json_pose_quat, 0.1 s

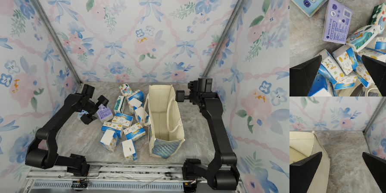R 357 -300 313, 78 3 -62, 3 -100 -1, 86. L 304 235 169, 31 -20 -93, 70 -61 37, 86. Camera -126 -51 867, 63 1 -77, 3 -100 1
{"right": {"position": [0.357, -0.300, 0.313], "rotation": [0.010, -0.900, -0.010, -0.436], "gripper": 0.086}, "left": {"position": [0.304, 0.235, 0.169], "rotation": [0.161, 0.893, 0.409, 0.102], "gripper": 0.086}}

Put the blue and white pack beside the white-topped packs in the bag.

{"left": {"position": [0.285, 0.221, 0.147], "rotation": [0.151, 0.854, 0.497, 0.018]}}
